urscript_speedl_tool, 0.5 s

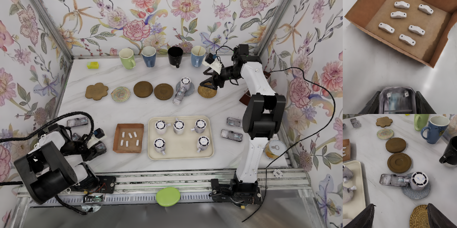R 155 702 596, -78 58 23, 31 4 95, 71. L -318 856 317, 56 78 29, 50 -4 -87, 43. Camera 878, 0 87 50, 100 0 0

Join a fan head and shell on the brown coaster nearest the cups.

speedl(in_tool([-0.022, -0.088, -0.071, -0.09, 0.00, 0.03]), a=5) # right
rq_move(63) # right
speedl(in_tool([0.022, -0.013, -0.021, 0.05, -0.02, -0.06]), a=5) # left
rq_move(255) # left
